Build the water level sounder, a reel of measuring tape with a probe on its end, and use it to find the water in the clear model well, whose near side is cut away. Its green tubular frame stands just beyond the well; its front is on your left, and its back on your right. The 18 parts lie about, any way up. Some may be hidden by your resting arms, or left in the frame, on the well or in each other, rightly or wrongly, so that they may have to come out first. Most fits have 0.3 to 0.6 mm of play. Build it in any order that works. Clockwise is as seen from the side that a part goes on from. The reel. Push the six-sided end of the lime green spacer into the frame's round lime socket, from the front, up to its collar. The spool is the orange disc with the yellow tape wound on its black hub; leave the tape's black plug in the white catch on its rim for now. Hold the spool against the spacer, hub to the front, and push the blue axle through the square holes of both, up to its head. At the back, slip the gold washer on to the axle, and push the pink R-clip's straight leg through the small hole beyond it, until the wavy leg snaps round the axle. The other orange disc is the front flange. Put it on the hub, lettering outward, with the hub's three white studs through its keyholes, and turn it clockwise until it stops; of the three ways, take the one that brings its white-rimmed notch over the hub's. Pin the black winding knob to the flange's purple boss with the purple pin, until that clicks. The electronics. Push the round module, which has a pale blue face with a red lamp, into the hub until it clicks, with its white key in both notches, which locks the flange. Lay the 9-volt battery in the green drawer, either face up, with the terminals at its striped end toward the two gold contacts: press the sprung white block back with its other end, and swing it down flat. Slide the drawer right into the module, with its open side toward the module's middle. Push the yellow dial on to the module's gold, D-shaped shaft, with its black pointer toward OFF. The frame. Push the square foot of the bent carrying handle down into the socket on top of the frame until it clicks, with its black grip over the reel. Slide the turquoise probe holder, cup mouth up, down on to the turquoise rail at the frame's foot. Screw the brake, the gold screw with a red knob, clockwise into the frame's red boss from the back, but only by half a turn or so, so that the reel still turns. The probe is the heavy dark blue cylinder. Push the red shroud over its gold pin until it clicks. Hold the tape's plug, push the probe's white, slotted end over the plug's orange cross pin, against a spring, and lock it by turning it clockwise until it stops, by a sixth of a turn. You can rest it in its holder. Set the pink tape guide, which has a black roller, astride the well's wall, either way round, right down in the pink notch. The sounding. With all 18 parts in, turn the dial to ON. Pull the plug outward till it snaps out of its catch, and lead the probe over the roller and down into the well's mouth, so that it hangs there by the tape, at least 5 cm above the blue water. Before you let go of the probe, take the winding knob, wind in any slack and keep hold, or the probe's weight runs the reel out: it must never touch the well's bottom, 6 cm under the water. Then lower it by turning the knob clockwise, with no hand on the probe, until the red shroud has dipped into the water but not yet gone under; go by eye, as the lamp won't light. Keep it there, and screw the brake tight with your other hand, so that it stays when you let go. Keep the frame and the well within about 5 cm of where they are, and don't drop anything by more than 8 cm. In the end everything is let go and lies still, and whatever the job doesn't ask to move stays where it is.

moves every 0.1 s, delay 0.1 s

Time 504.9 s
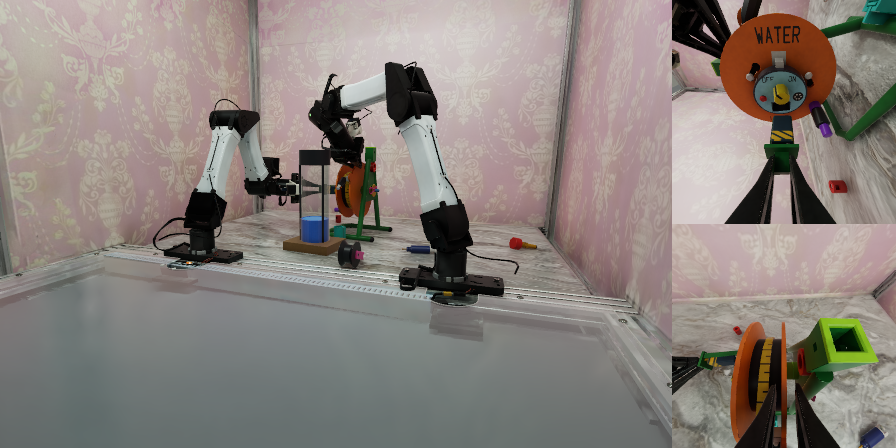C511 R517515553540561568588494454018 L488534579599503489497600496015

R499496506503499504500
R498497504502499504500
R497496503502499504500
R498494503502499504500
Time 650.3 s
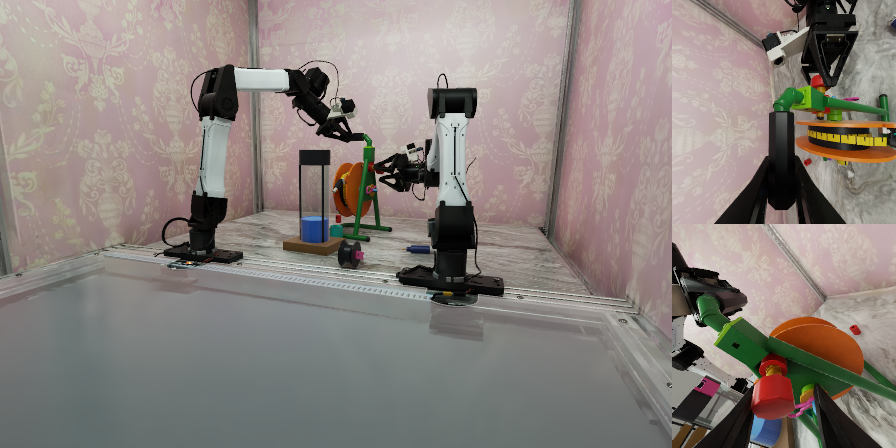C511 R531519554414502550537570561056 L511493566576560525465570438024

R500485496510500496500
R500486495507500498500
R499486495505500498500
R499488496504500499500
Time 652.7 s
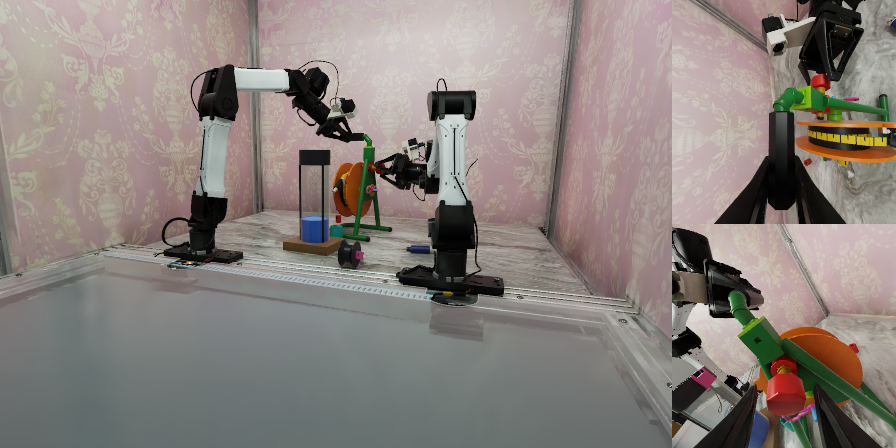C511 R531517553414494551539558572056 L511493566576560525465570438024

R501500502
R501501502
R501502502
R500502501
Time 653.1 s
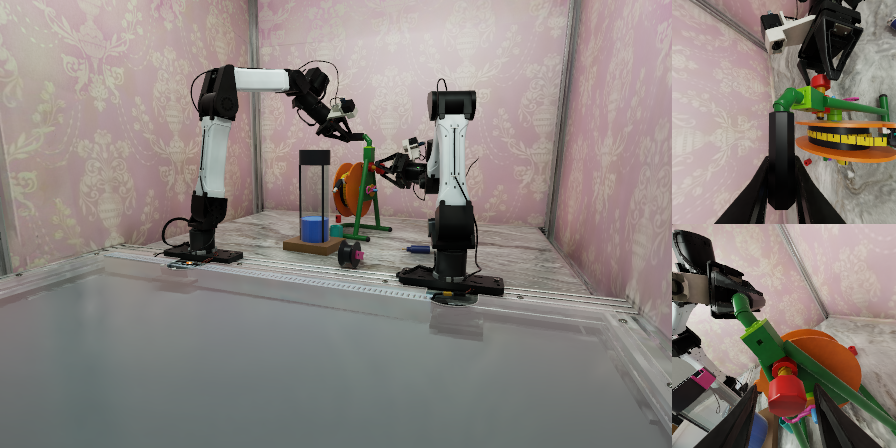C511 R532516553415493551539556573056 L511493566576560525465570438024

hold
hold
R500499501500500500460
R500500500500500500460
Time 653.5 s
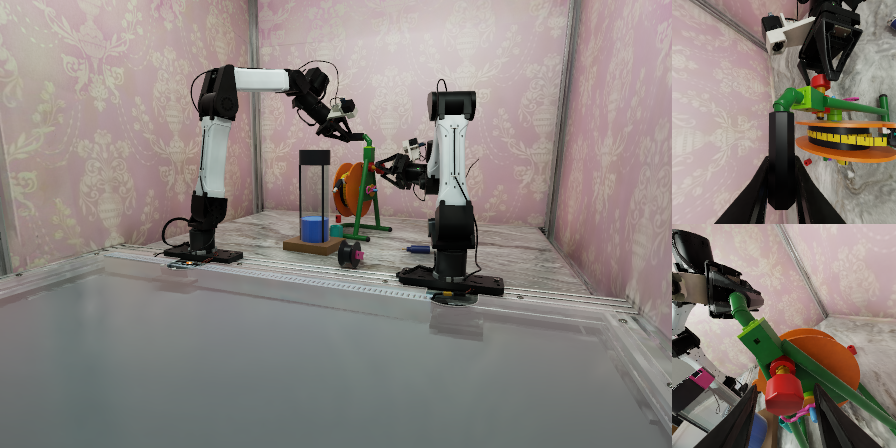C511 R532517553415494552539557572047 L511493566576560525465570438024

R500500500500500500462
R500500501500500500469
R500500501500500500469
R500500501500500500469
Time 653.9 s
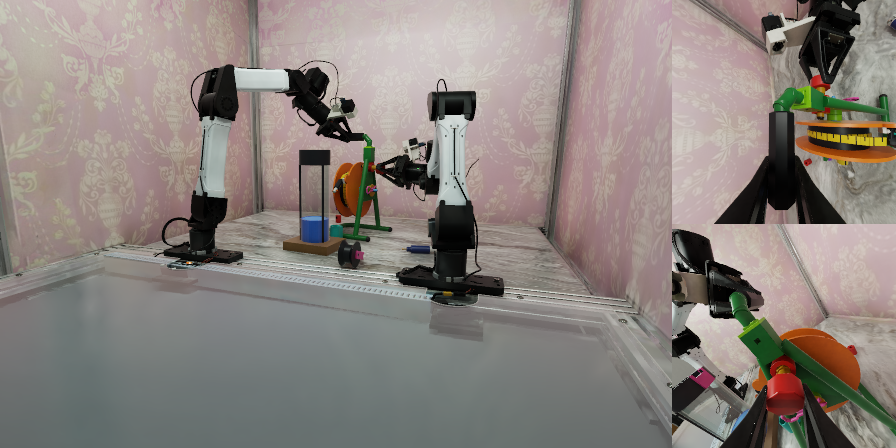C511 R532517553415493552539557572032 L511493566576560525465570438024

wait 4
R496497500498498496490
R491494500496497493490
R491495500482496502490 L501500499500501500490
R493496501469498512490
R493496500460499520490 L501500498
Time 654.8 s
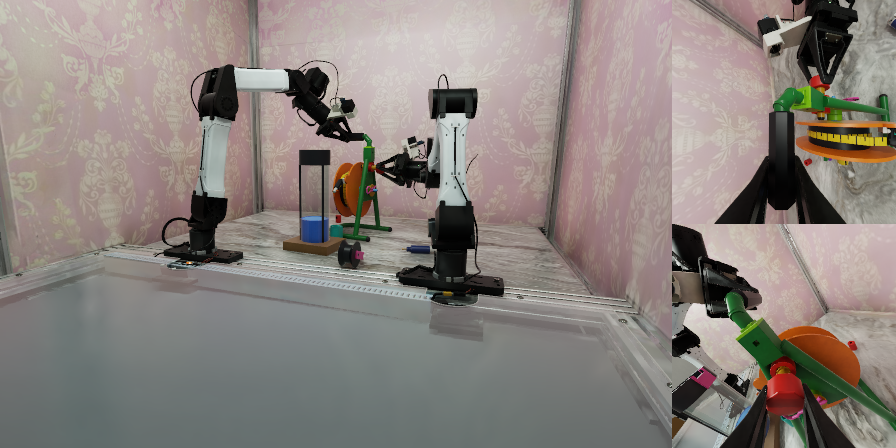C511 R532516553413499550538561569032 L511493566576560525465570438024

R493496500454499525490 L501500498
R494496500450500528490 L501500498
R494496501449500529490 L501500498
R494496501448500530490 L501500498
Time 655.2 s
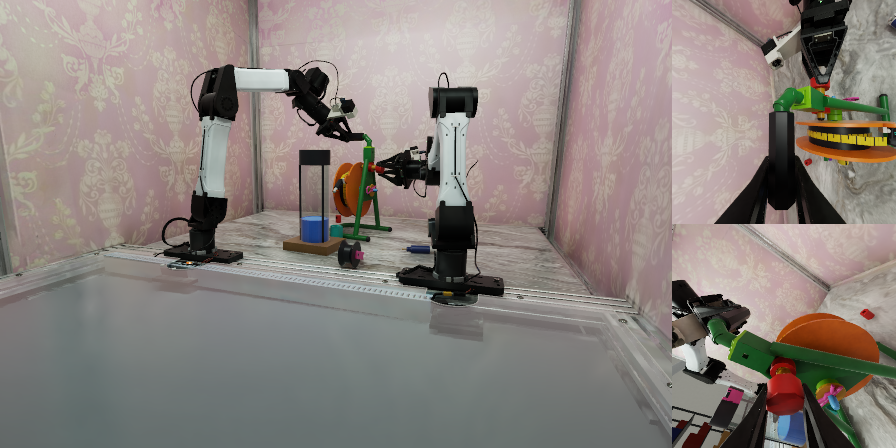C511 R531516553413499549521590539032 L511493566576560525465571438024

R494496501447501530490 L501500498
R494497501447501530490 L501500498
R495497502447501530490 L501500498
R495498501460501522490 L501500498
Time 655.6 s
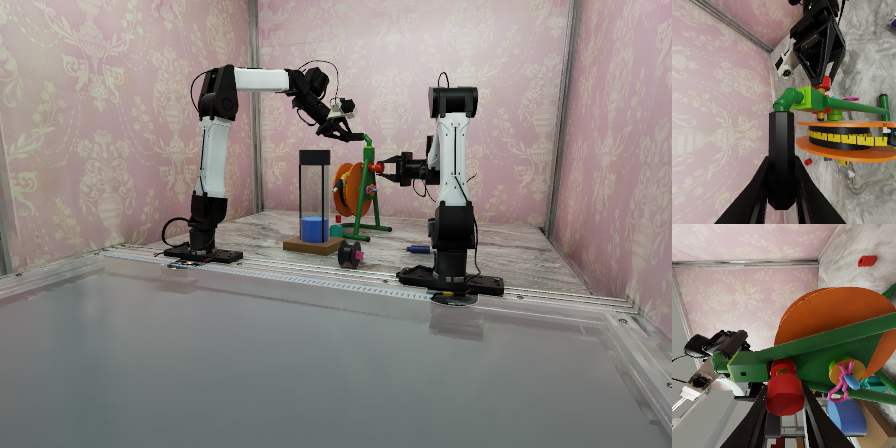C511 R531516553413499549494600492032 L511493566576560525465571438024

R495498501474501514490 L501500498
R495499501485502508490 L501500498
R495499501491502505490
R495499501494502503490 L501500498
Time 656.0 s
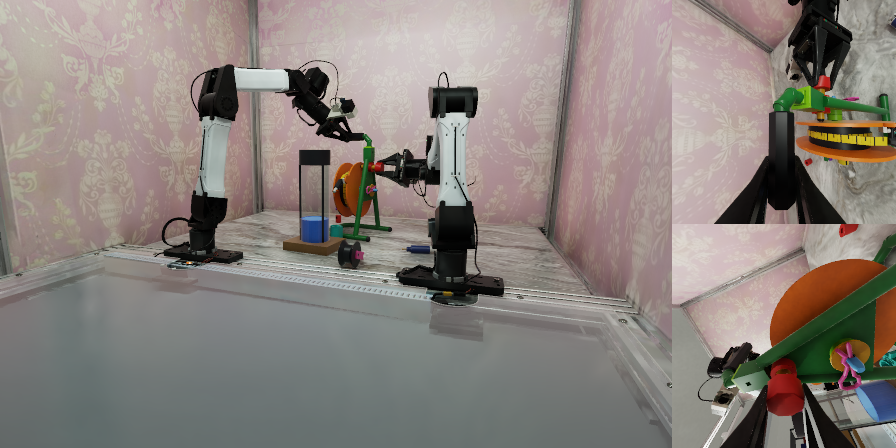C511 R531515553413499549481593469032 L511493566576560525465571439024

R495499501496502502490
R496499501497502501490
R496499501
R496499501
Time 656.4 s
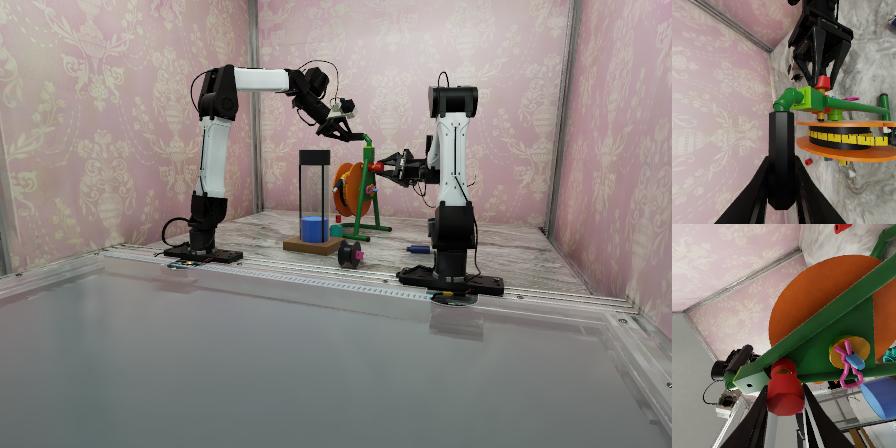C511 R531515553413499549479591465032 L511493566576560525465571439024

R496499501
R496499501
R496499501
R496499501
R496499501
R496499501 L501501499
R496499501 L501502499
R496499501 L501502499
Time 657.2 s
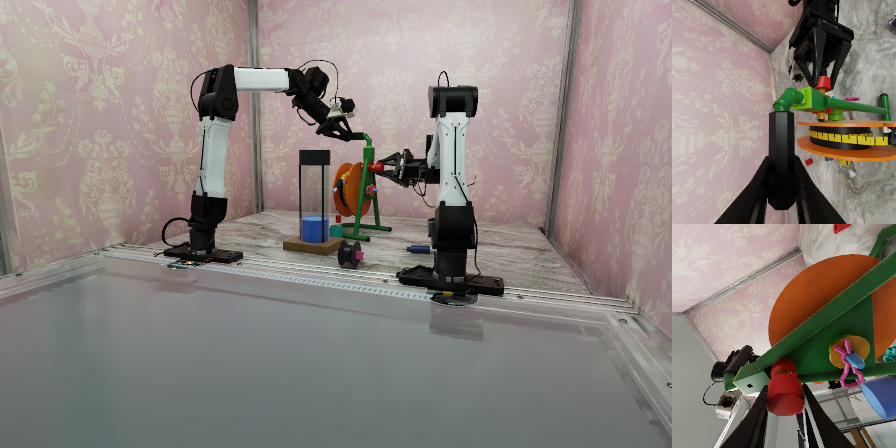C511 R531515553413499549479591464032 L511492566576560525465571439024

R496499501 L501502499
R496499501 L501502499
R497501500 L500503500
R499502500500500500490 L499503501500499500490
R501502499 L499503501
R503502498 L499503501
R503502498 L499503501
R503502498 L499503501
R503502498 L499503501
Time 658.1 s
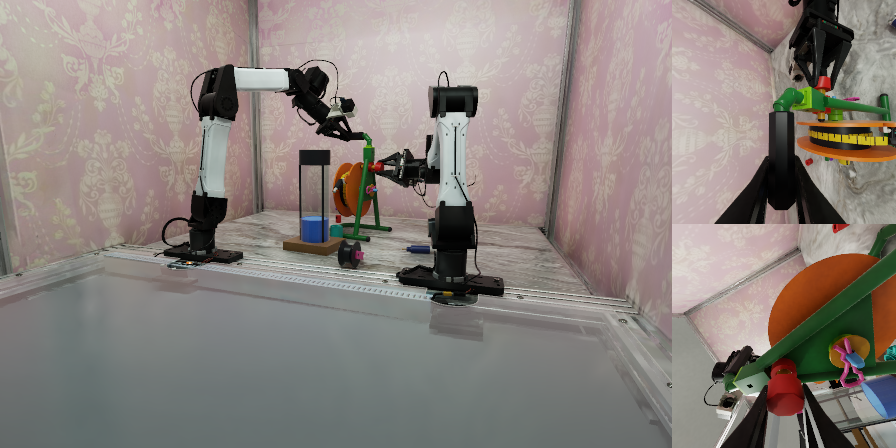C511 R531515553413499549478591463032 L511492566576560525465571439024

R503502498 L499503501
R502502498 L499503501
R501501498 L499503501
R500502498 L499503501
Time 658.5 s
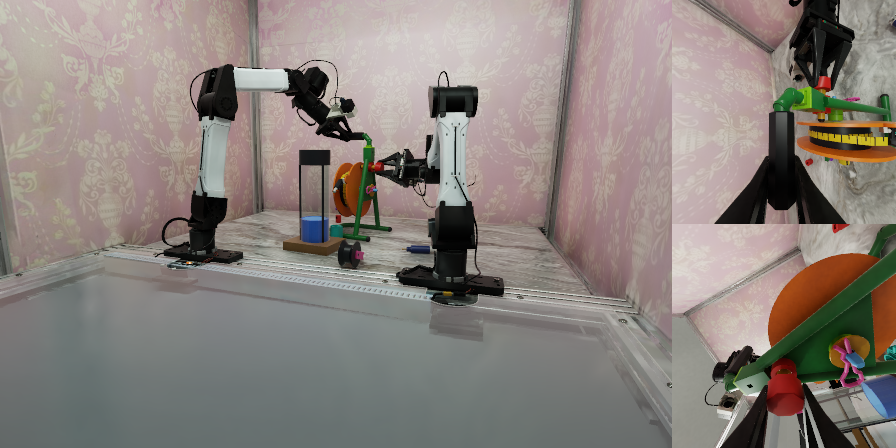C511 R531515553413499549478590463032 L511492566576559526465571439024

R500501498 L499502501
R500501498
R500501498
R499501498
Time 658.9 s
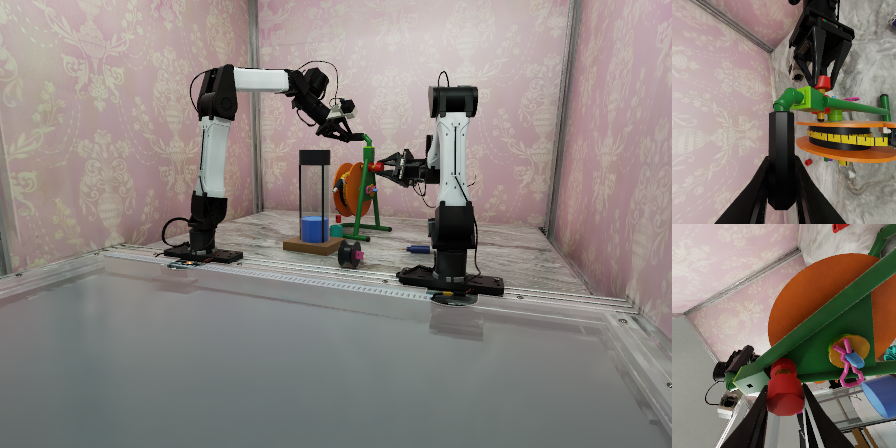C511 R531515553413499549478591464032 L511493566576559526466571439024

R500501498
R499501498
R499501498
hold
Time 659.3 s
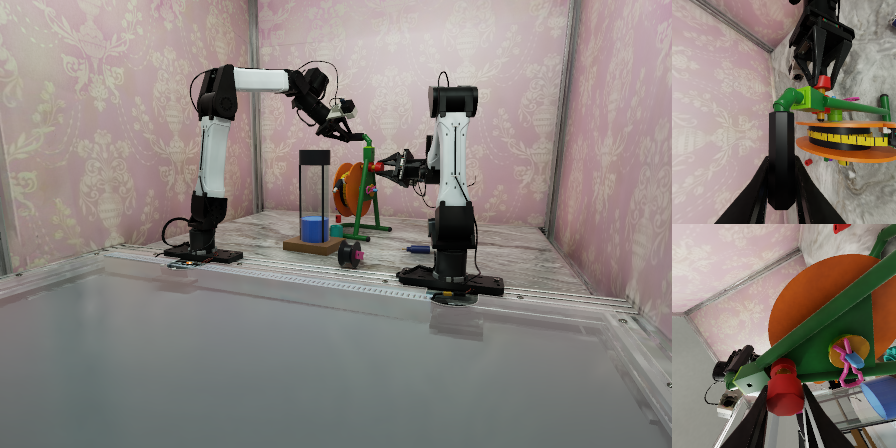C511 R531515553413499550478591464032 L511493566576559526466571439024

R499501499500500500521 L500500501500500501515
R500501499500500500521 L500500501500500501515
R500501499500500500519 L500500501500500501514
L496500508502497501500
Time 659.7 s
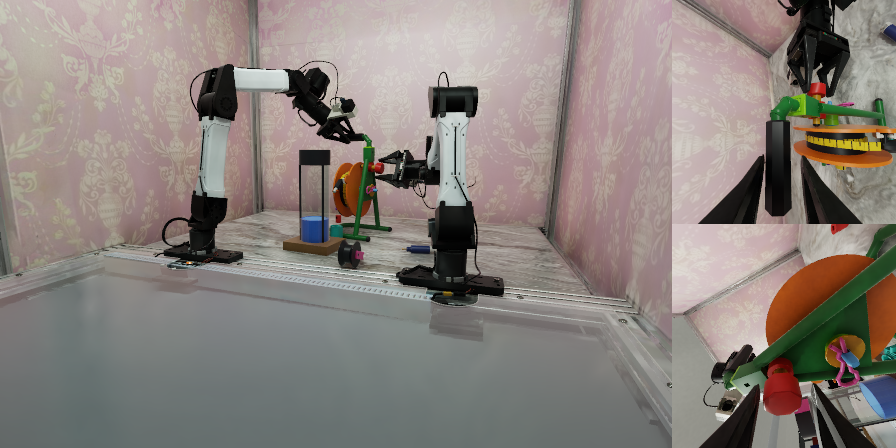C511 R531516552413499550478591464051 L512493563578559522464570438037

R500497501 L494500512502496502500
R500497501 L495501512502496502500
R500497501 L496501510502496502500
R500497501 L497504509502497502500
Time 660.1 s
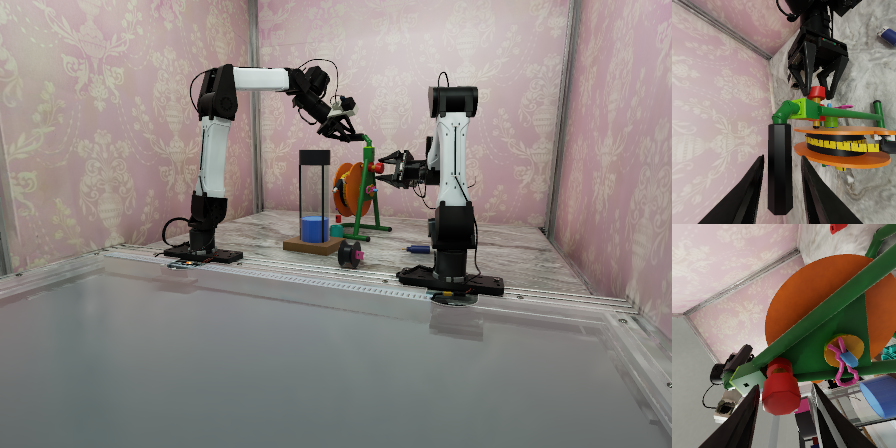C511 R531516552413499550478591464051 L512491563578559522464570439038

R500497501 L488499504501497502500
R500497501 L481491499
R500497501 L485486482503503503500
R500497501 L492479464506508504500
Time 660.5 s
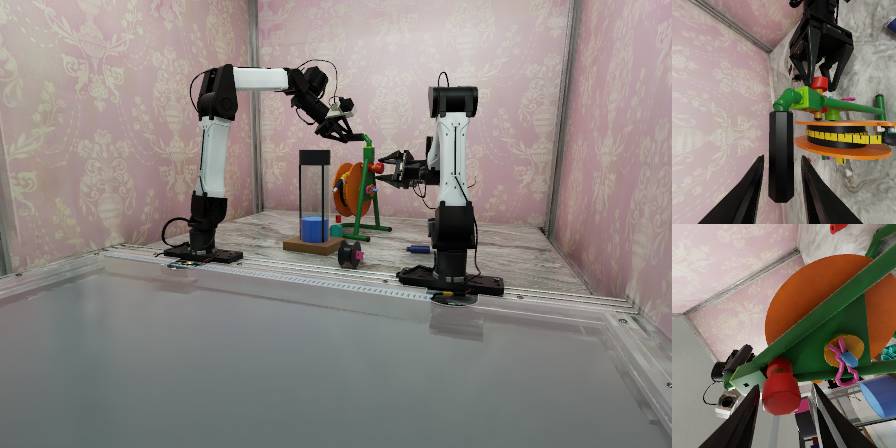C511 R531516552413499550478591464051 L509493565575561524464569437038

R509498495 L507478447509513505532
R518498490 L520482436511516507532
R525498486 L525495431511516509517
R526499482 L524505434511515511500
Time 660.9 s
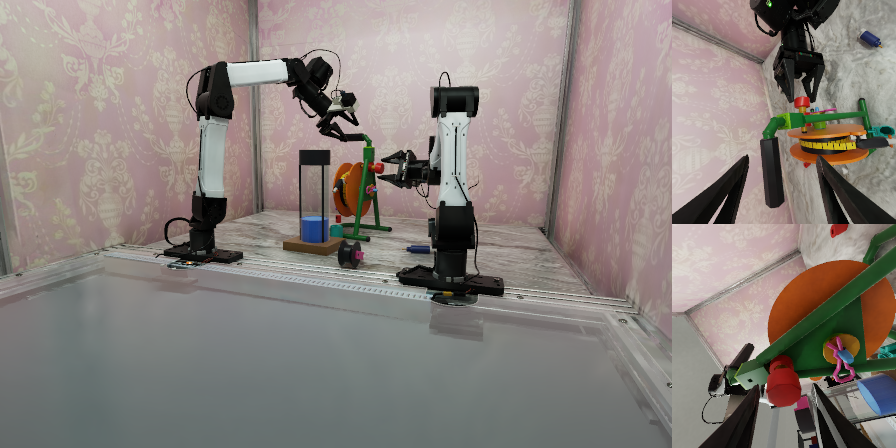C511 R534516552414499550479591465051 L513489551575564519453571447069

R514498483 L519513438511514512500
R504494487 L516516441512513513500
R497493490 L512521444512512513500
R497494492 L511526447511512514500
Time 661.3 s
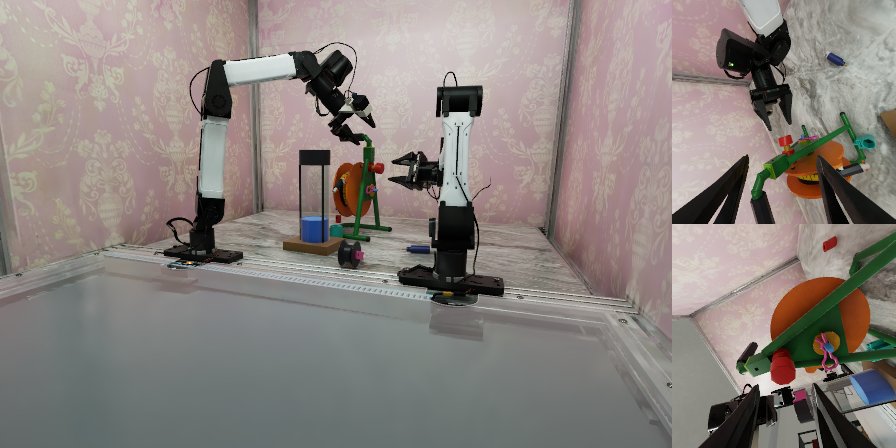C511 R540517549414500551479591464051 L522492529570570513437569465069

R497495493 L507533451511511515500
R497495494 L505540452511511516500
R498495495 L500544451512511517500
R499497497 L497545450512511517500
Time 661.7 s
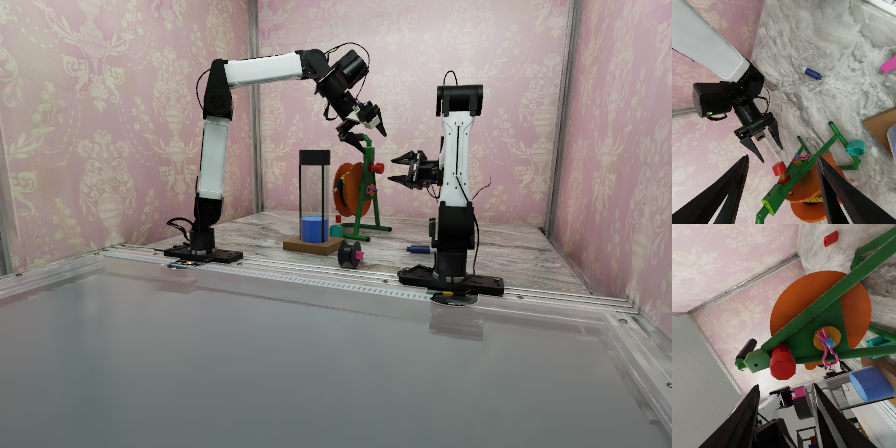C511 R540516548413500550480591465051 L526501508561578511424562484069

L492548450514512518500
L489551450515513519500
L482554451517514520500
L478556453518514521500
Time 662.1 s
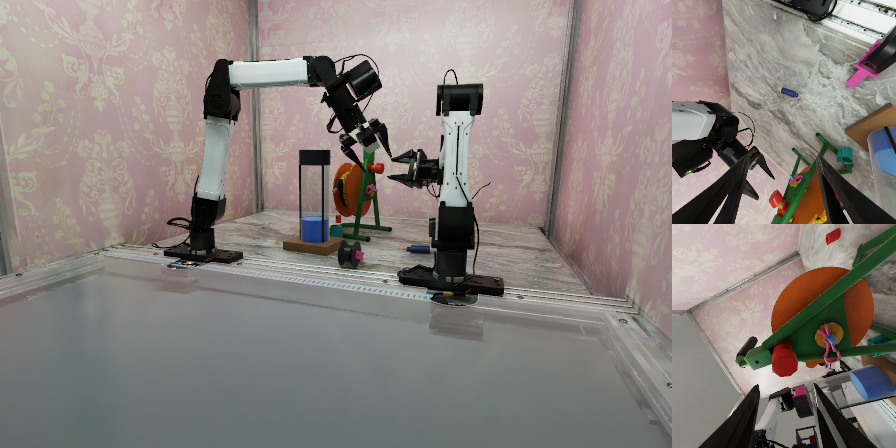C511 R540516547413500550479591465051 L525513492552585512415552501069

L470557457520515522500
L466556461522516522500
L459556467524517522500
L455555471526518523500
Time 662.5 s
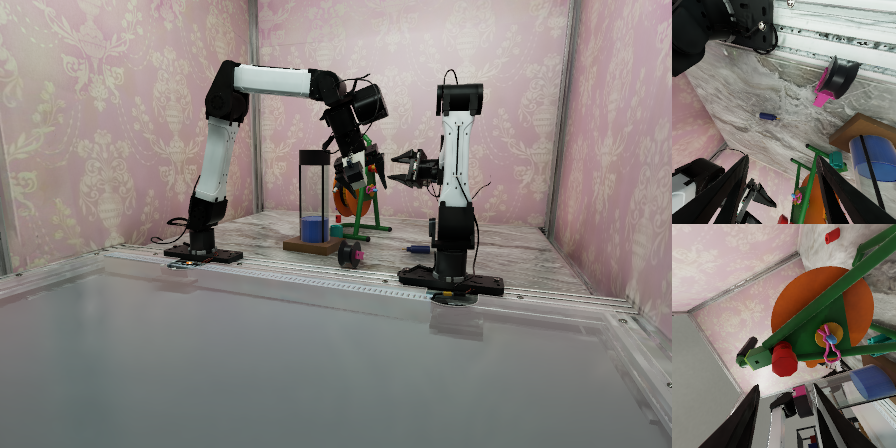C511 R540516547413500550479591465051 L518529475537591519409533524069

L455555482526517521500
L458553491525516520500
L471545506519511514500
L486536514513506508500
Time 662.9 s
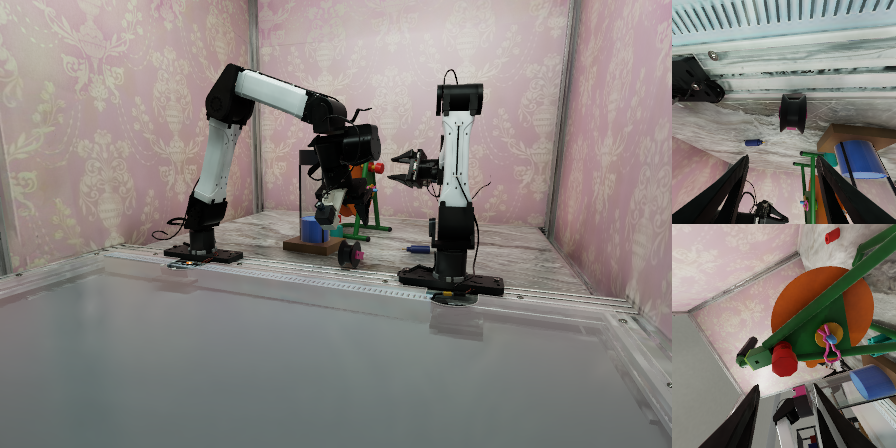C511 R540516547413500550479591465051 L506545466525591533411508545069

L494521514508503504500
L497511511505502503500
L496507508504502503500
L493506508504502504500
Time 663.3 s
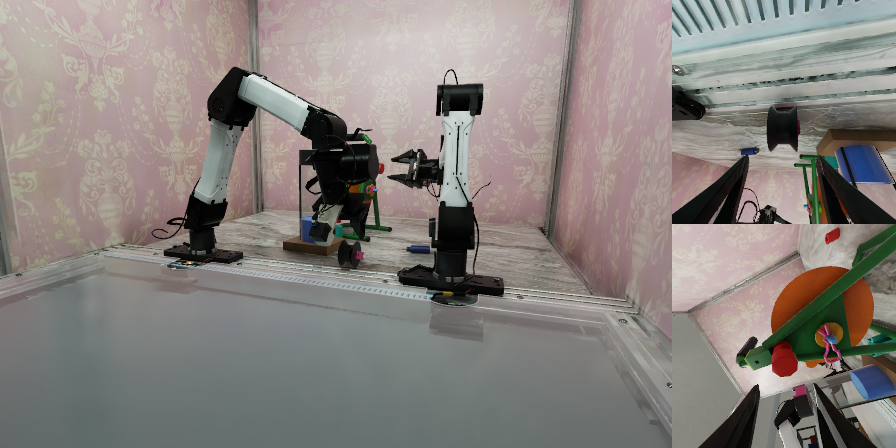C511 R540516547413500550479591465051 L506551467524590537412504548069

L491506507505502504500
L490506508505501505500
L491505507504501504500
L494504504503501503500
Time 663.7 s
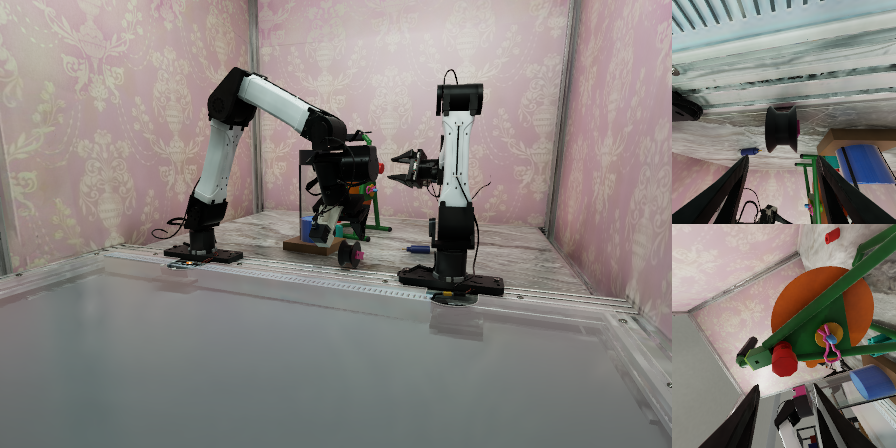C511 R540516547413500550479591465051 L506551468524589538413503549069

L495503503502501502500
L496501502
L497500501
hold
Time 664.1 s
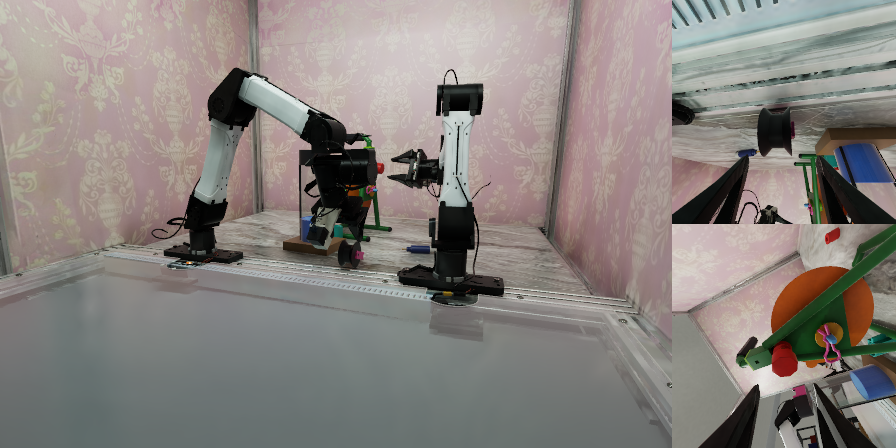C511 R540516547413500550479591465051 L504553469523589540413500550069

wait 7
R500500500500500500500 L503504500500497500500
L506510501500495500500
L508515502500493499500
L511519502499492499500
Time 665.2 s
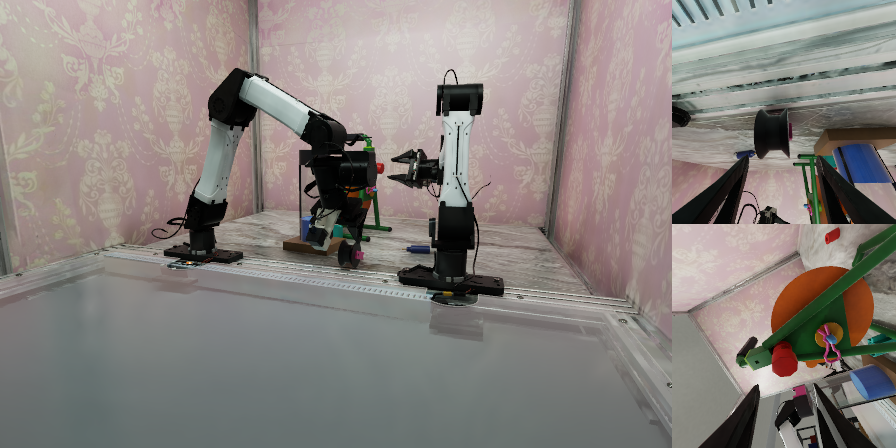C511 R540516547413500550479591465051 L504554470521589540413498549069

L512513501499493498500
L513511501498494496500
L513510500498495496500
L512511501498496496500
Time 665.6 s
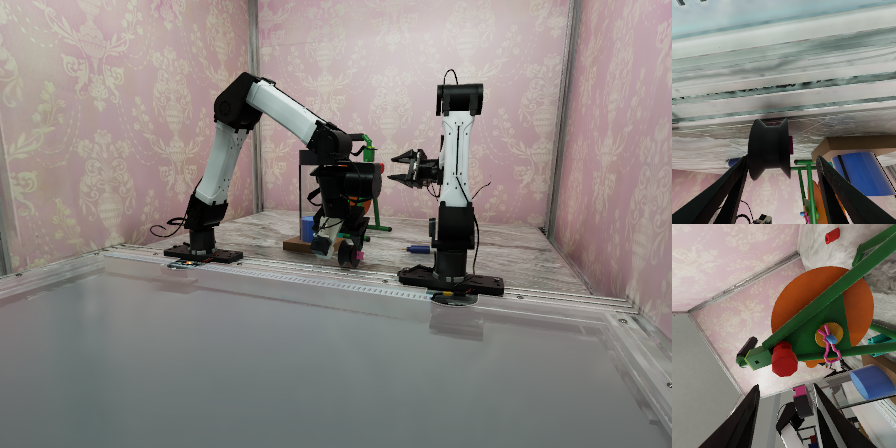C511 R540516547413500550479591465051 L505558471518589542411497545069

L510511501499496497500
L508512501499497498500
L507513502499498498500
L506514504
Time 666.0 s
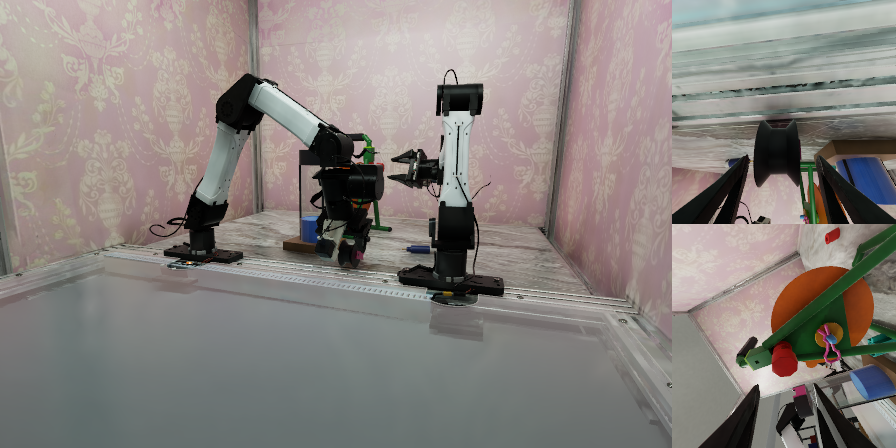C511 R540516547413500550479591465051 L507559471519589541410499543069

L505515504
L505512502
L505509500
L505508500
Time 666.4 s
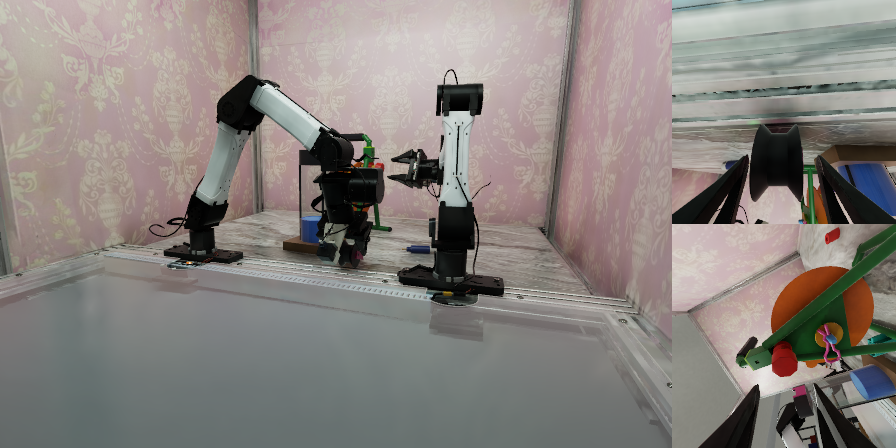C511 R540516547413500550479591465051 L507561472520589541409500542069

L504507500
L503507501
L503507501
L503506501
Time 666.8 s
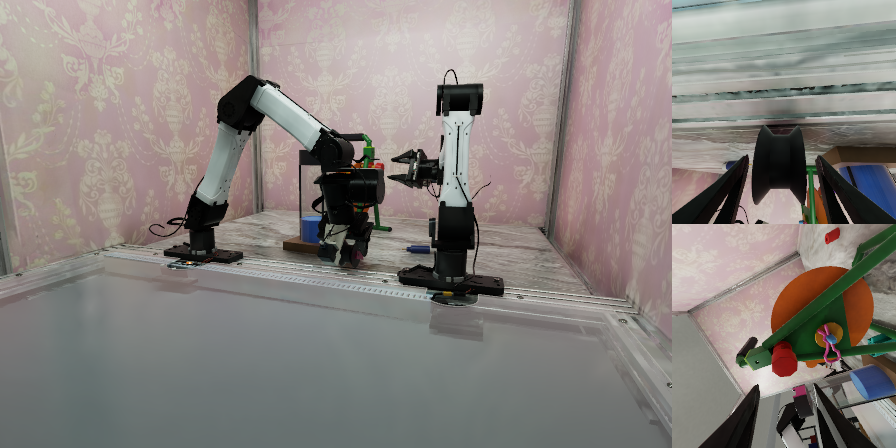C511 R540516547413500550479591465051 L508562472520589541409501542069

L502504500
hold
hold
L500500499500500500460
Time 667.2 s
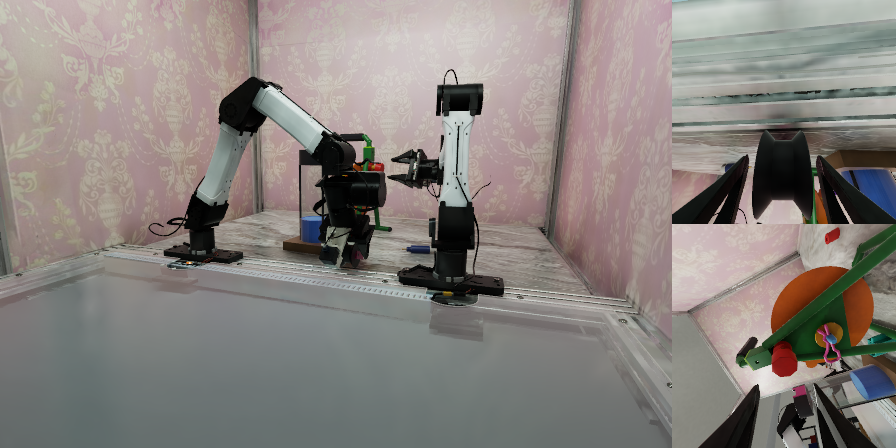C511 R540516547413500550479591465051 L508563472520589541409501542069

L499500500500500501460
L499500500500500501460
L500500499500500500460
L500500499500500500460
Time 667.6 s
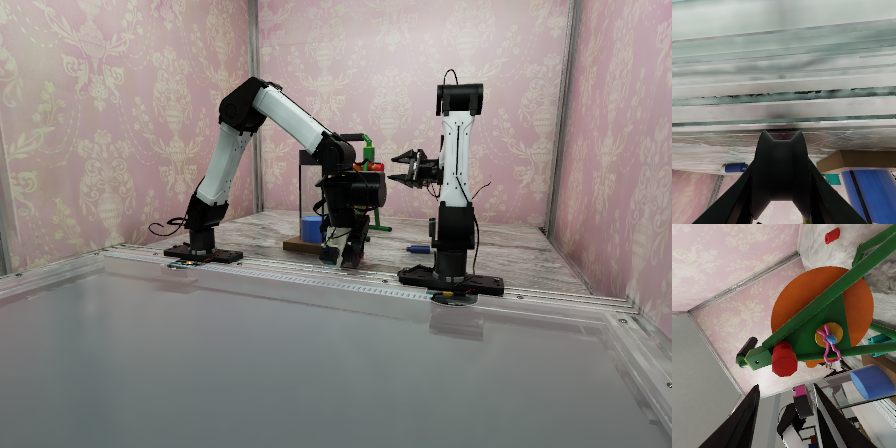C511 R540516547413500550479591465051 L508563472520589541409501542042

L499500500500500501460
hold
L500500500
L500500499
L499500500
L499500500
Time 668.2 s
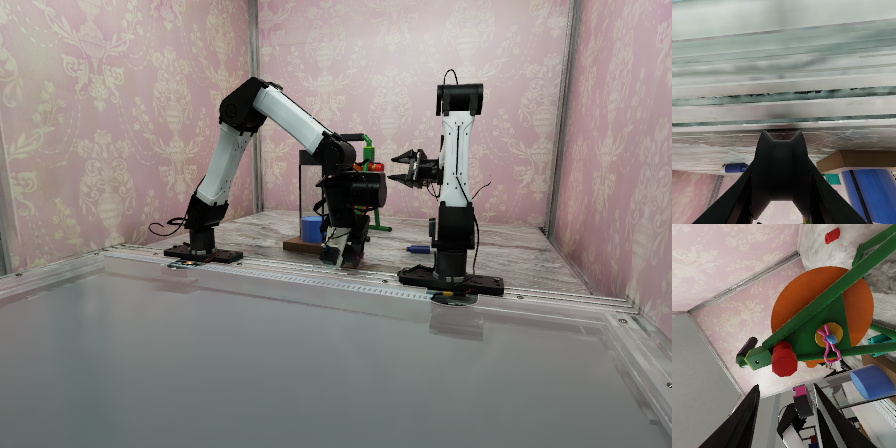C511 R540516547413500550479591465051 L508563472519589541409500542042

L499500500
L499500500
R503501493503500498500 L499488500
R506501486506500496500 L499477500
R495500475518498488500 L504456503497493496490
R485496468531496480500 L510439507494487492490
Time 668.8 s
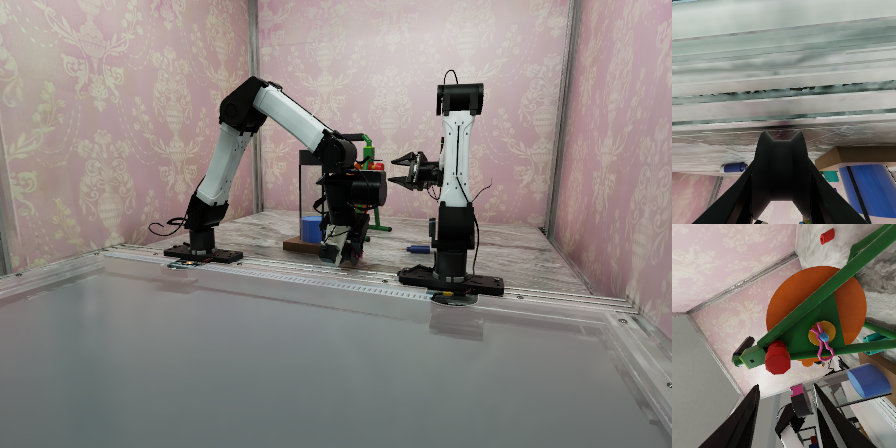C511 R540518545414500550480592465051 L508561472517589542409498542042

R475493467542493475500 L513426516489474485490
R472496471547492473500 L513418524484463479490
R470499478549490474500 L506417528481456476490
R471500482550489474500 L501418527479452475490
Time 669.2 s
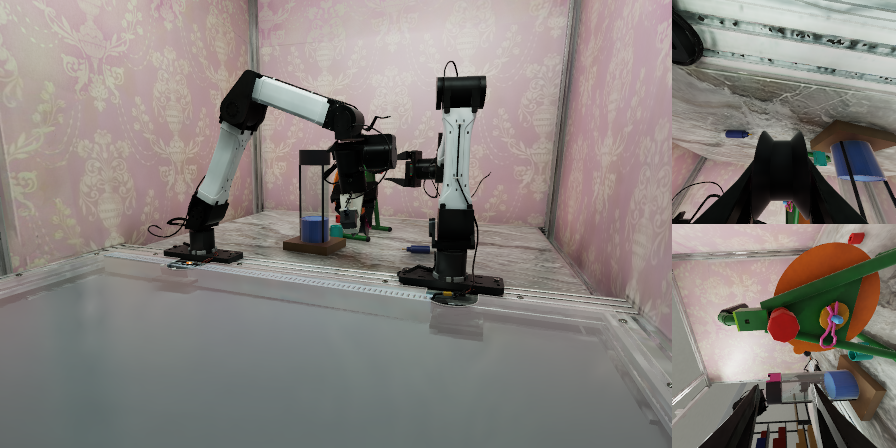C511 R533516535411502546502600500051 L514543477519591537403513518042

R472496486551488476500 L495422524477452475490
R472493487552488477500 L492424521476451474490
R470490488553488479500 L487426519474451473490
R469487490554488480500 L484426516474451473490
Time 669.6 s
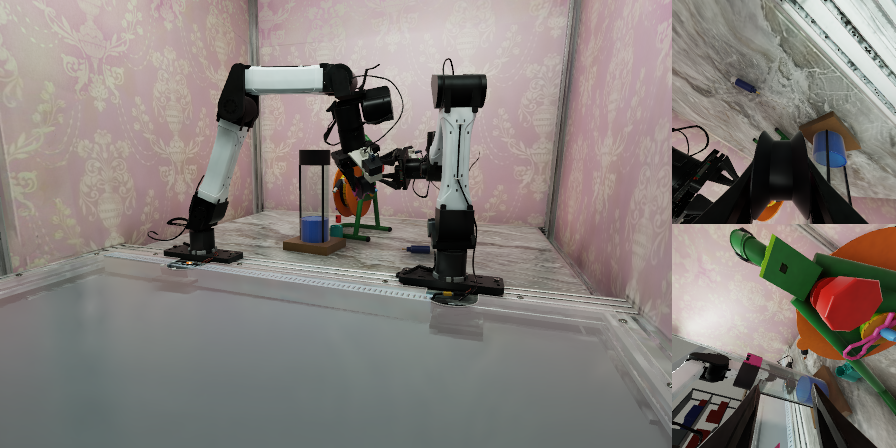C511 R524516531407503537521586546051 L515522486524593529411533468042

R468482489555490481500 L481428513472451472490
R467477490557491482500 L480430511471451472490
R468476485555496482500 L478435510470451472490
R470476483552500482500 L478436509470451472490
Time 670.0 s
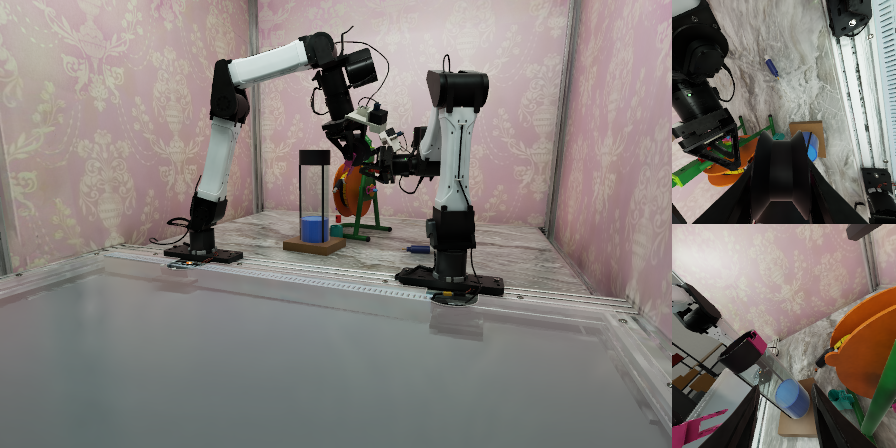C511 R513512526404504526525548584051 L511504492533592521445537425042

R479483481541504484500 L477440508470450472490
R487494482530508485500 L478443508470450472490
R496507491516508490500 L478449511472450473490
R499512500506506493500 L479453515473450473490
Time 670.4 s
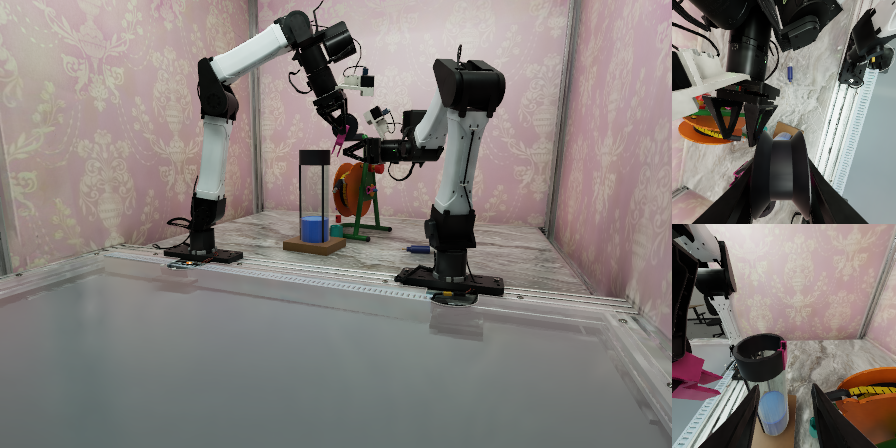C511 R505504518404506529529503596051 L504489496543588517495521402042

R501511506501504496500 L481461523478448474490
R501508505499502498500 L482466530482446475490
R500505503 L481473545493443478490
R500504502 L480479558502441481490
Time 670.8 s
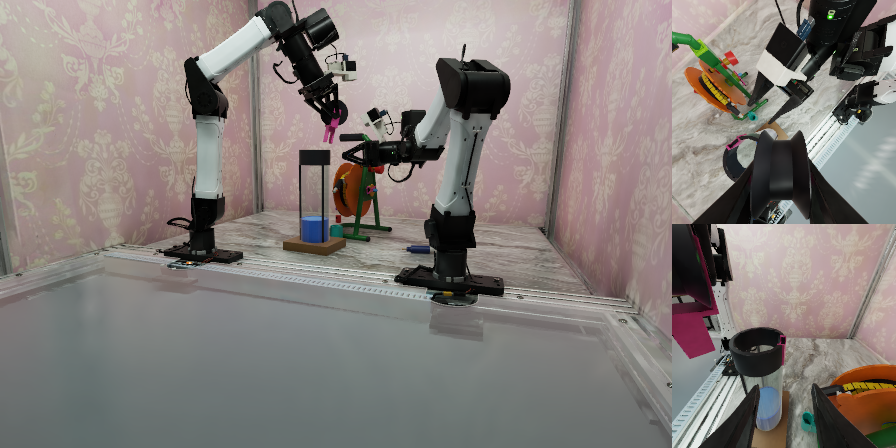C511 R506506518406508533533497594051 L498482502548584523544500410043

R500504502 L479487564513446486490
R500503502 L477494566520451490490
R500502501 L483504547517466492490
L489506530513479490490
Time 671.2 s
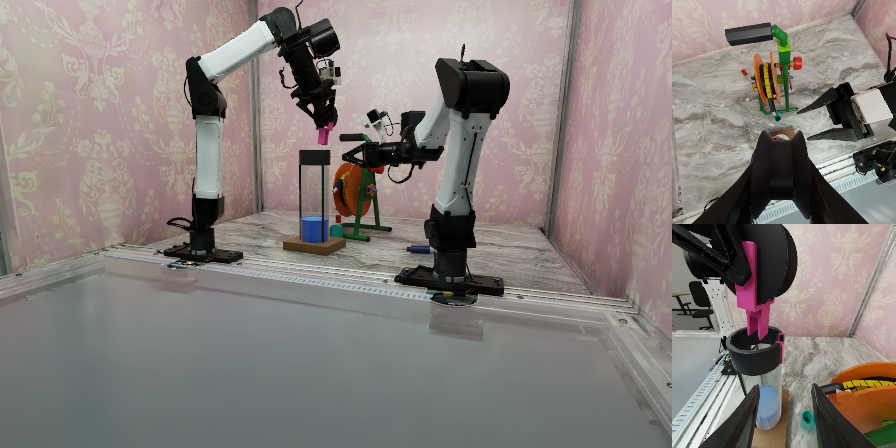C511 R506507518406509534534498594051 L492484518532579551581506441043

L496494517509489487490
L499485512507493487490
L501485512507494491490
L500486510506495492490
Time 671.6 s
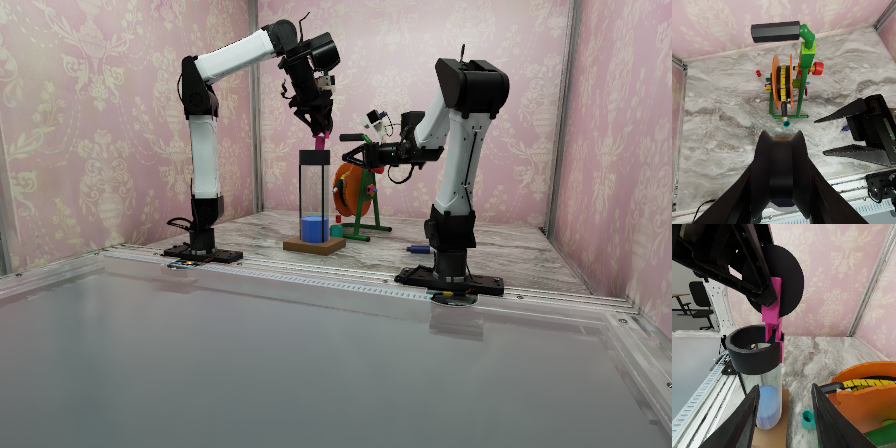C511 R506507518406509534534499594051 L490488522529576558586505449043

L500487509506495492490
L500487509506496493490
L499487508505497493490
L498488505503498494490
